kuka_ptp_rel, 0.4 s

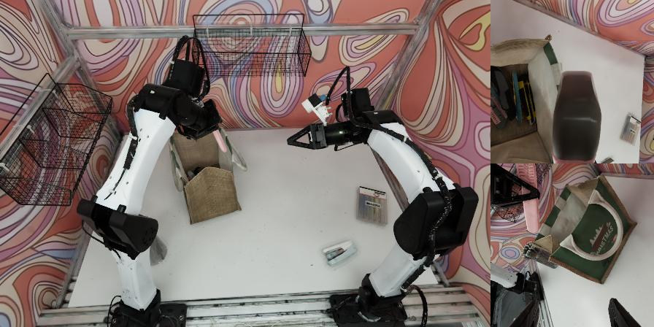R joints 6 99 96 -52 -62 -6, 380 -117 306, 17 91 -38, 63 -40 -67, 60. L joints -22 111 134 -75 6 -40, 423 108 333, 53 -33 -78, 13 -88 46, 11. Camera -110 46 827, 62 -3 -78, -5 -100 0

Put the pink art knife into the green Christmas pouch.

R: PTP_REL {A1 -0.05, A2 -0.06, A3 -0.11, A4 0.14, A5 -0.08, A6 0.06}
R: GRIP(60.3)
L: PTP_REL {A1 2.81, A2 0.31, A3 1.15, A4 -3.15, A5 -0.58, A6 8.03}
L: GRIP(0.0)
